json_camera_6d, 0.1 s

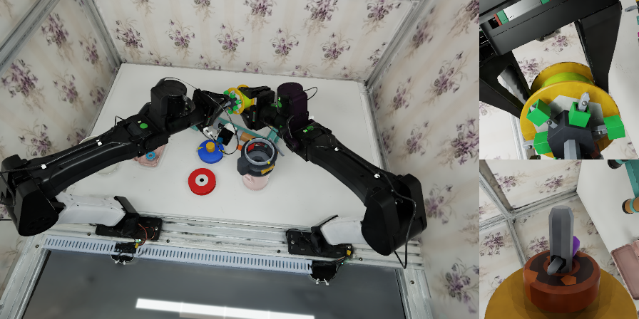R 9 -172 747, -69 -46 55, -5 80 60, 60. L -44 -159 714, 72 -40 57, -31 55 77, 24. Camera 839, 2 -50 -87
{"right": {"position": [0.009, -0.172, 0.747], "rotation": [0.721, -0.389, 0.574, -0.049, 0.797, 0.602], "gripper": 0.060}, "left": {"position": [-0.044, -0.159, 0.714], "rotation": [0.624, 0.733, -0.269, -0.313, 0.550, 0.774], "gripper": 0.024}}

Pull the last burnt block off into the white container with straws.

{"right": {"position": [0.008, -0.173, 0.745], "rotation": [0.718, -0.390, 0.576, -0.058, 0.792, 0.608], "gripper": 0.052}, "left": {"position": [-0.046, -0.156, 0.715], "rotation": [0.623, 0.734, -0.270, -0.323, 0.556, 0.766], "gripper": 0.024}}
